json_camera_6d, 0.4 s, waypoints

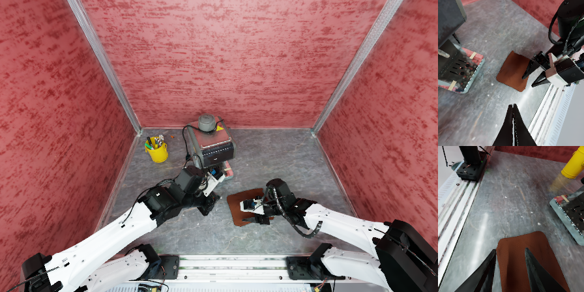R 104 277 695, -79 36 51, -6 -85 52, 40. L -8 190 625, 61 22 76, 62 47 -63, 0. Camera 798, 1 -64 -77
{"right": {"position": [0.104, 0.277, 0.695], "rotation": [-0.616, -0.378, -0.691, -0.055, -0.854, 0.517], "gripper": 0.040}, "left": {"position": [-0.008, 0.190, 0.625], "rotation": [0.491, -0.858, -0.153, 0.619, 0.467, -0.632], "gripper": 0.000}}

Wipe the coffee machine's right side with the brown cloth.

{"right": {"position": [0.096, 0.269, 0.708], "rotation": [-0.605, -0.639, -0.476, 0.403, -0.760, 0.509], "gripper": 0.040}, "left": {"position": [-0.025, 0.065, 0.549], "rotation": [0.373, -0.916, -0.147, 0.817, 0.400, -0.416], "gripper": 0.000}}
